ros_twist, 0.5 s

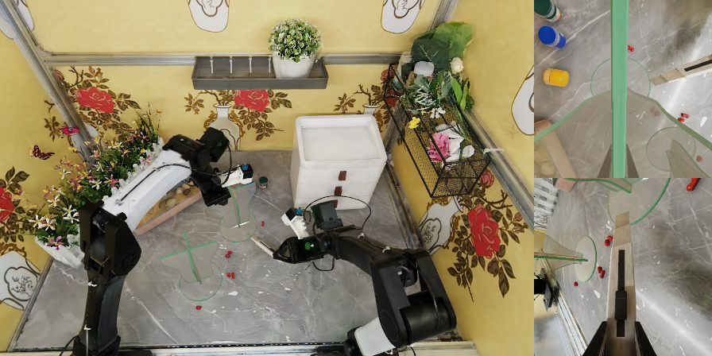R 259 -121 84, 12 75 -65, 38 -64 -67, 25. L 387 38 170, 9 -25 -96, -94 -35 0, 5. Camera -138 -71 894, 64 -2 -76, -2 -100 1

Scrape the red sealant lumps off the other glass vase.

right_twist: {linear: {x: 0.006, y: 0.000, z: 0.003}, angular: {x: -0.09, y: -0.07, z: -0.07}}
right_gripper: {position: 0.000}
left_twist: {linear: {x: 0.002, y: 0.005, z: 0.003}, angular: {x: 0.09, y: 0.05, z: 0.01}}
left_gripper: {position: 0.000}
